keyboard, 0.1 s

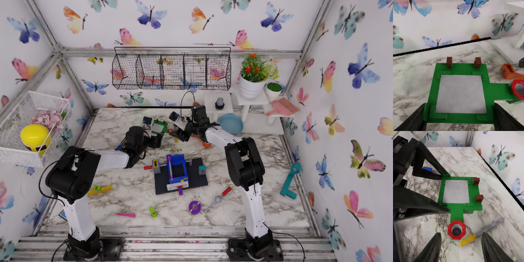R -101 738 614, -79 49 35, 32 -15 93, 49. L -200 761 613, 29 39 87, 95 -1 -31, 78. Camera 881, 1 77 63, 100 -1 0

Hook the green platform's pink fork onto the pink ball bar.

R> a3 f2 w1 L> x41
